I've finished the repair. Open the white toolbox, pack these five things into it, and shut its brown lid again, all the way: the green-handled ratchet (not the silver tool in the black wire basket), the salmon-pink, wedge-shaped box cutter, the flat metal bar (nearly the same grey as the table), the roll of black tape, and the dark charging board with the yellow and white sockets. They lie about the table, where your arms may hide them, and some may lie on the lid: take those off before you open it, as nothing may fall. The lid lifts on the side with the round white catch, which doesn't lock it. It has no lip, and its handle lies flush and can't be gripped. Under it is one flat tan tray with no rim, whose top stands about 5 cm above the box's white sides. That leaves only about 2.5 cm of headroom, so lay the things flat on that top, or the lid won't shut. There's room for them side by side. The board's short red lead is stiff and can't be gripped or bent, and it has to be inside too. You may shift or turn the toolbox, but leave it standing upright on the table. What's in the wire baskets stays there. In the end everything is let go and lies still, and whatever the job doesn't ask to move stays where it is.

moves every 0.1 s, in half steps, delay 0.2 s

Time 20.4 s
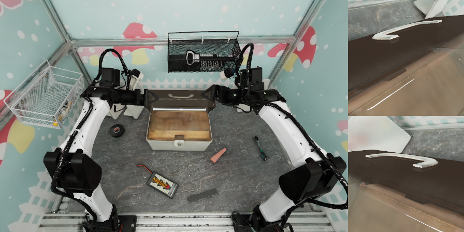C551 R539619379433550554573556539093 L473624380577546545564449442095

R484536544508482501500 L541530592532514493500
R484542536506484503500 L538538582530514493500
R483548529504484503500 L537542576525514494500
R484550522500486502500 L535546567521512496500
R483552517498486502500 L532548560519512495500
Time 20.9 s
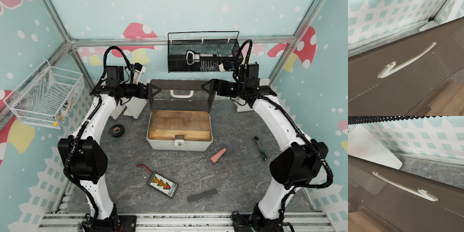C551 R541622395432542560573548548093 L474626396579535551561459432095

R480546500491486503500 L529542544513510496500
R478538486487486502500 L528534527509510497500
R490532474485486503500 L513528519504508499500
R499530469483486503500 L503528517502508498500
R506530468483486503500 L497528518502508498500
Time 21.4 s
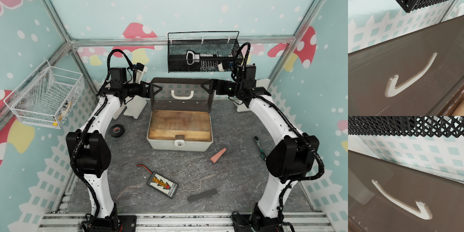C551 R541624399432540562573545551093 L475629401580531552560463429095

R505530472484490501500 L497528518502508498500
R509532473484492501500 L490528521
R514532476484496499500 L486530522
R520532477484496499500 L482530523
R524534478484498499500 L477530526
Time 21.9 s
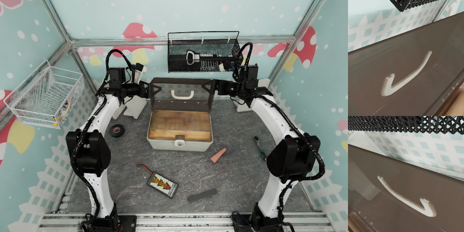C551 R542624398428539558570547555093 L475628400583529547556462426095

R525534476484498499500 L473530528501496504500
R524536478482500497500 L472530530501494504500
R524534480484502497500 L472530532503492505500
R522532481484504497500 L474532534503490507500
R521532483485504495500 L473532536503490507500
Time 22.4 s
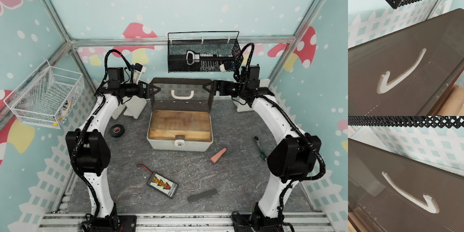C551 R543624397426538555567548557093 L474628399585528544552461425095

R521530483485506495500 L475532536503490507500
R521528485485506495500 L475532536503490507500
R519526485487506496500 L476528532503490507500
R514514488491504496500 L479520527503490505500
R508502491 L484504520505492505500
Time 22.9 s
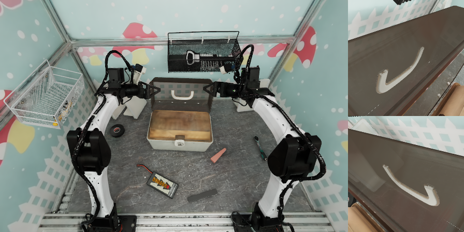C551 R544628396426541554568550554093 L474632400585529544552460425095

R503490494 L485494516508492503500
R502488498 L485494514506492503500
R500492500 L488496512504492503500
R500496502 L491498506502494502500
L497498504
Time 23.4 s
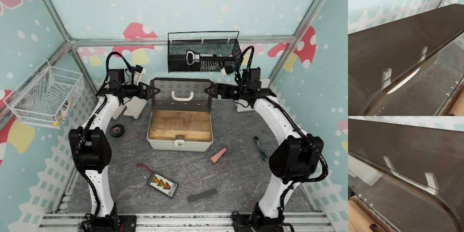C551 R545628394428544554569550552093 L472632402583530546555462425095

hold
hold
L501498496
L503496496
L503498496
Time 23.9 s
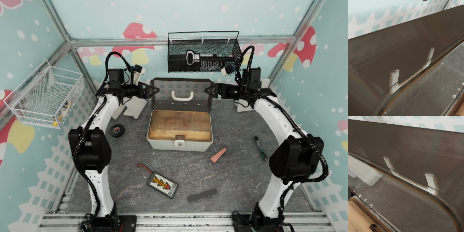C551 R545628394428543554569550552093 L472633403582530548557463426095

L503498496
L503498496
L500498498
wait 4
R512486480492508499500 L476500484495494503500
R524472456482514499500 L453502469488486508500
R536460435474520497500 L432506460482480511500
R545448421470524497500 L421502453481476515500
R549448417468528496500 L421504452481474517500
R547464419464528496500 L429516453479476517500
R546488413460530495500 L433530456477474516500
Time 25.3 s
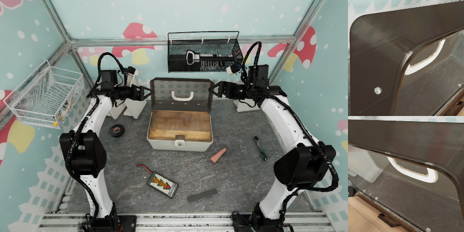C551 R550619385434549557574552541093 L461633398575538554566460437095

R545504408458532495500 L432538458475472516500
R543514408458532497500 L436538458475474516500
R540532410460532495500 L438534461477472516500
R536554409458532495500 L440534463477472514500
R533572415458532495500 L442536461477472514500
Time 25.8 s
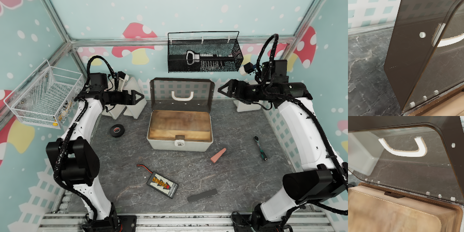C551 R557612370445559559581555521093 L449637391562552559578458454095

R526582421460534495500 L443538466478470512500
R519586428462534495500 L443542466476470512500
R514588433465532494500 L447542466476470512500
R507590440468532494493 L447542468478468512494
R507594446471534493493 L449544469478468512494
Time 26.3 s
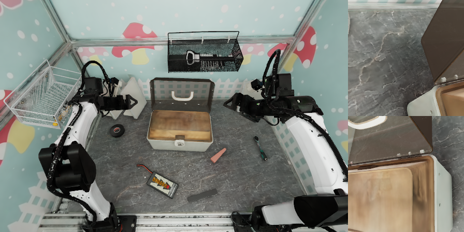C551 R561624356457572554584554494093 L439644386548563561587460473095

R505594450473536491500 L449544469478468512500
R505590458477538490491 L448544471477466514494
R504590464479540490491 L448544471477466514494
R506590467481540491495 L450544471479466513500
R506590468484542489491 L452544471479466513493
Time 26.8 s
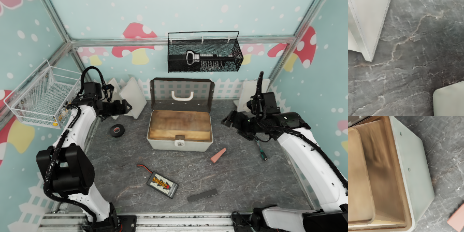C551 R560641345469582548583547471078 L432652382532574559593465494084

R507590471486542487491 L452546471479466513493
R507588473488542486495 L454542476481466515500
R507590473490544486492 L454544476481464515494
R507590475492544486492 L454548476481462515494
R508584477492542486500 L459548477481464515500
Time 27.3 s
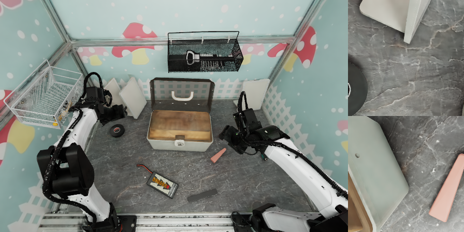C551 R557659339484589543578538451066 L425660378516582555595472515075

R510584477495544485492 L459550479483464515494
R508590477493546483492 L459552481483464515494
R508594475493544481495 L465556482483466515500
R515566482495536483500 L464562484481466517494
R520536491498526487500 L466568484481466517494
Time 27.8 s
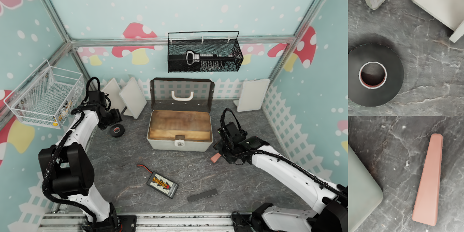C551 R555674334499591541569531434055 L418666375499587550591480536067

R523516496500518490500 L467570482481468515500
R520516491498510489500 L471560481481474513500
R520518489496508489500 L474548485486476512494
R519518487494506489500 L478542486486478512494
R517518485494504491500 L482540487488480512500
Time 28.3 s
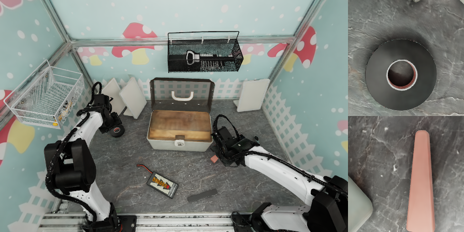C551 R555676335504590543562531428054 L414674374485589542585489552060

R513516486493502493500 L484540485486482512500
R508510487495500495500 L484540485486484512500
R503506492 L482540485486484510500
R501502496 L484538485486484510500
R501502496 L486530485488488508500
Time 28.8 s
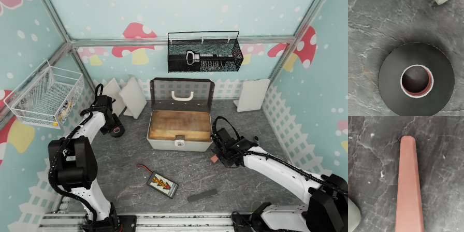C551 R557678334508591540562527427054 L412678373478590538580494560057

L490524486490492508500
L492520488491496506500
L494520489491496506500
L496520487491498505500
L496520487491498505500
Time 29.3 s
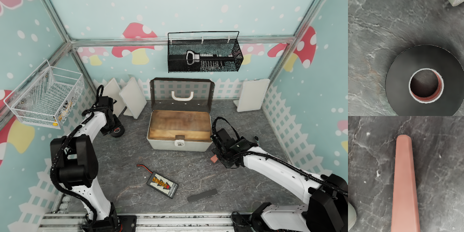C551 R557679333508591540562526426054 L411679373475590536578496563057

L496518489491498505500
L498518489491498503500
L500512490494498501500
L499506492
L501500494
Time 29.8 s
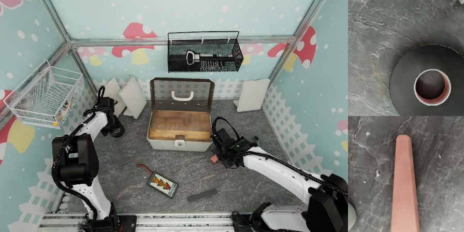C551 R557679333508591540562526426054 L410681372473590533577500564057

L501500496
hold
hold
hold
hold
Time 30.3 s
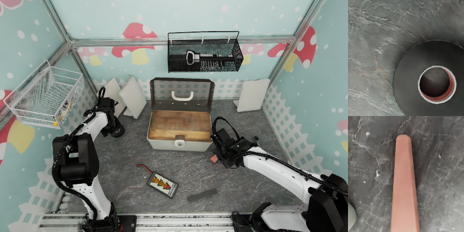C551 R557679333508591540562526426054 L410682372473591532577501564057

R497520518 L489518518
R496542532 L476540534
R496544534 L475542536
R498544534 L477542541
R498536536 L476528543508504501500
R500540535 L481526539510504500500
R503544529 L487532530510504500500
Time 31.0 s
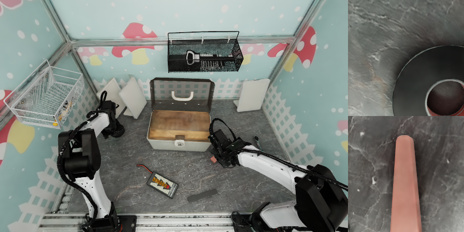C551 R556686337509592539563525426054 L408691374473592528576503564057

R502534523 L492526523508504499500
R502524521 L498526514506504499500
R501516518 L498522512
R501516514 L498522510
R502514511 L498516510
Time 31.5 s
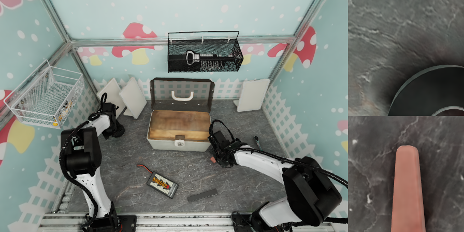C551 R557692339509591540563526427054 L407696376472591531577502564057

R503512509 L499514508
R503508507 L499512506
R503506507 L499512506
R503510505498498500490 L499510506
R503512505498498500490 L499510504
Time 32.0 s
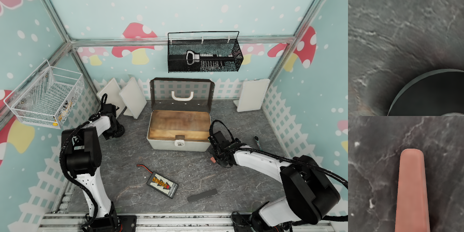C551 R557693340508591540563527427052 L407697377472590532577501564057

R503512505498498500460 L500506500498502498460
R501508504500500500460 L502504500498502498460
R501504504500500500472 L502500498500500498463
R502504502500500500477 L501504496498500500473
R504504503500500500477 L501504496498500500473
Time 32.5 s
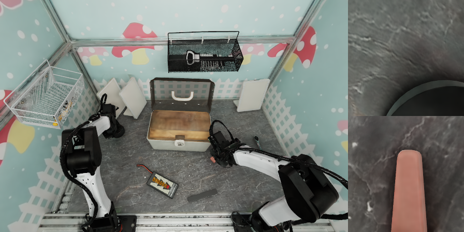C551 R557694340508591540563526427024 L406697377473590533578500563029

R502504502500500500477 L503504496498500500473
R514484488 L503476496
R525464472 L503448496
R528440468498494498490 L521416496500506500490
R523418474498488498490 L539388497502514500490
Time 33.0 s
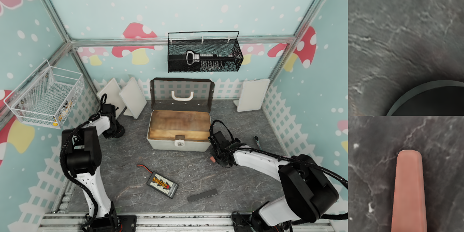C551 R559693339508591540563526427024 L407697376474592530578502563028

R503400494495474493490 L562358503508522501490
R496422501495478493490 L553370509512518502490
R483410513495470491490 L562364507514520502490
R483404513492464488490 L567368498510524502490
R475382524492454486490 L581360490508528501490
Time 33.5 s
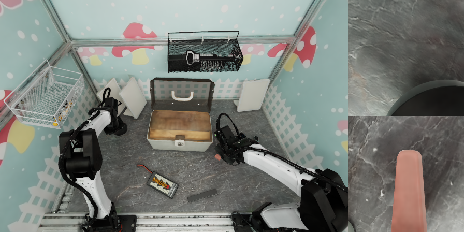C551 R560680339507592540571524434024 L416683375477592531584502555028

R467376535493450484490 L595350490512534500490
R470390531489448482490 L606350488512536500490
R468402533485448479490 L609360481510538500490
R465404536485448479490 L608370476508538499490
R465420538487452481490 L598388473506534499490
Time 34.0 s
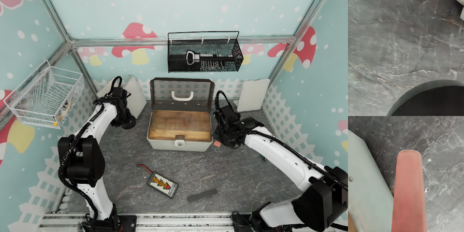C551 R552655350502592540590516459024 L436663374486592536594502533028

R465436535489456484490 L588400473508532499490
R467450529488460486490 L578410475508528499490
R462460534490462486490 L577420477508528499490
R457464539492462488490 L581424480509528497490
R457472537492466490490 L580436484509528497490
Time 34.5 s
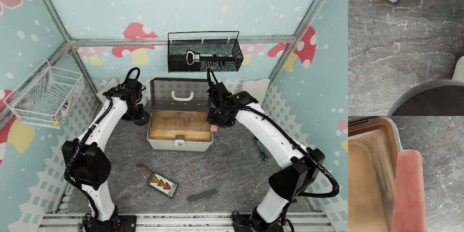C551 R545643361501593538597508479024 L452652371493592538599502514028

R468480521491472492490 L561452486507520497490
R482488497493482495490 L550468491504518499490
R491492480493488495490 L542476493504514499490
R493490481496492499490 L541474497506514499490
R490488488 L537472498509512497490
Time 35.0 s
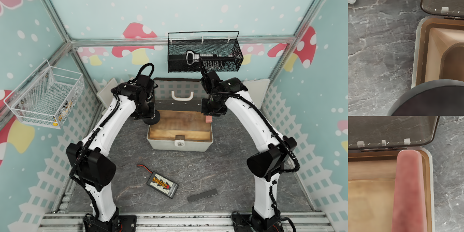C551 R541641368500594534600502492024 L465647368499592539600501499028

R489488492 L537470498509510497490
R491486492 L531470499509508497490
R491486492 L526470503509508497490
R495488495 L524470502509508495490
R496490497 L524470502509508495490
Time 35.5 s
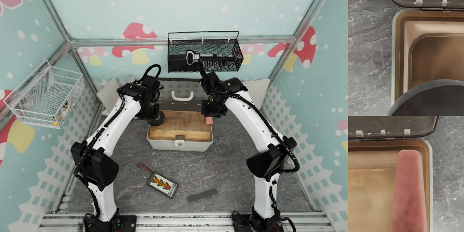C551 R540641367500594533600502495024 L470646367502593538600501493028

R500492500 L526470503509506495490
R500492500 L522470504511504496490
R500492500 L515472505509504497490
R500494500 L509472504509502497490
R502494498 L507472505509500497490
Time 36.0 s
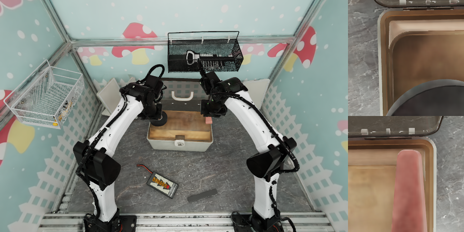C551 R539641367499594533600503495024 L473646367503593538599501490028

R502496498 L505472505509500495490
R502496498 L505472505511500496490
R502496498 L505476505509500497490
R502496498 L506478503509500497490
L504478503509500497490
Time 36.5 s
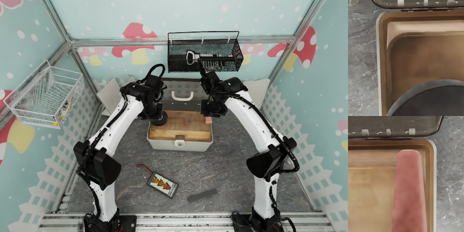C551 R539640367499594534600503495024 L473645367504592539599501489028

L500484502506500499490
L496486501
R500504500 L496488499
R500506502 L496488499
R500504502 L496490499
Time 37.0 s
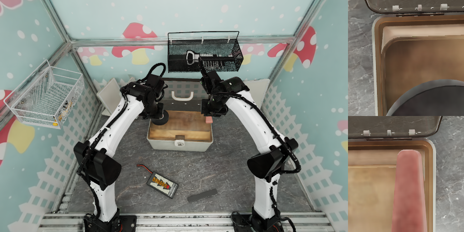C551 R539639367498594534600503495024 L474644367504591540599500489028

R500504502 L496496499
R500504502
R500504500 L498504502
R500504502
R500504502
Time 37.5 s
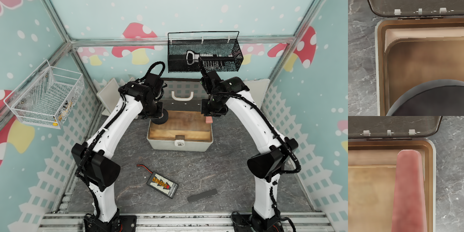C551 R539639367499594534600503495024 L474642367504591542599500489028

R500504500 L500504500
R500504500
R500504500
R500504500
R500504500
R500504500
hold
R500504500
R499514496498500512490
R497522491497500528490
R494522489499500540490
R490498498509502552490
R488490508513502543490 L502522498
R484498511511500530490 L506542499
R481502515509500518490 L504546499
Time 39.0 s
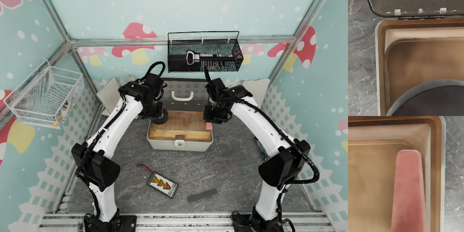C551 R541648362483594530598520494024 L474645367504591541599501489028

R485506514506500511490 L506528503
R490506510505500509490 L507504507509500495490
R493506507501500506490 L505508505507500497490
R495506503 L505508505
R497506504 L504508503
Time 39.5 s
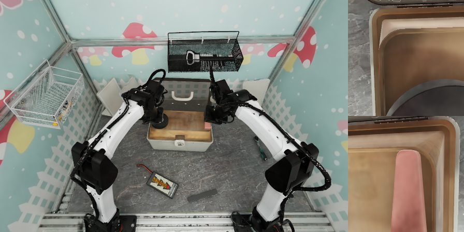C551 R539648364478592533597525496024 L474651367504591541599500489028

R497506504 L504508501
R497506504 L502508500
R498506502500502502514 L502508498
R500504502500502502510 L502508498
R502504500498502502509 L502508498
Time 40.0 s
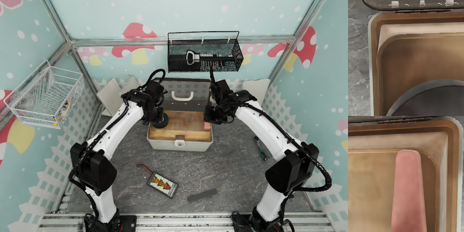C551 R539648364477592533596526496030 L474651367505590543599500489028

R501496504 L502508498
R501494504 L502508498
R501496504 L500508498
R499468504 L502508498496500499527
R500440502 L500508498496500499527
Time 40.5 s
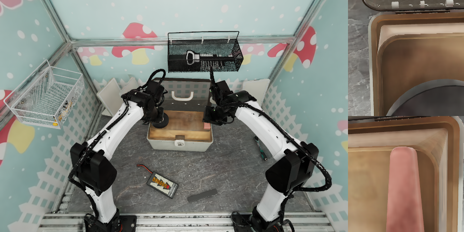C551 R539649364476592532596527495034 L474651367504590543599500489028

R497422491504496499500 L500508498496500499523
R497424473503494496500 L500504500
R484462442503484494500 L500484500
R471490422505476493500 L500464498
R462504414509470494500 L500450498
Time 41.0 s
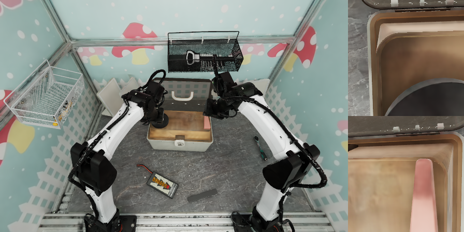C551 R538637364474590536596529496034 L474651367504591542599501489053

R457496421519468495507 L499436496
R456492437529468499507 L496434489
R459498446528470501500 L494442487
R456506452530468501514 L475454471494496501500
R455510455530468503514 L459464458492494501500
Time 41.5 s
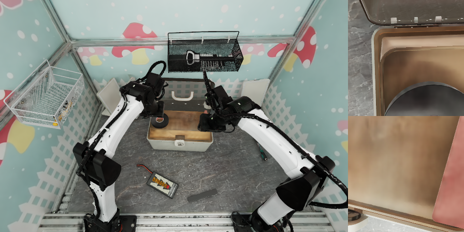C551 R530644346471591531595525516040 L475640369505589544599500489053

R457508458530470503507 L450468451492492501500
R455508457530468503513 L435462442496490499500
R454508459532468506513 L422458433498488498500
R456512460532470506507 L419460429501488496500
R456514460532470506514 L420464433503486494508
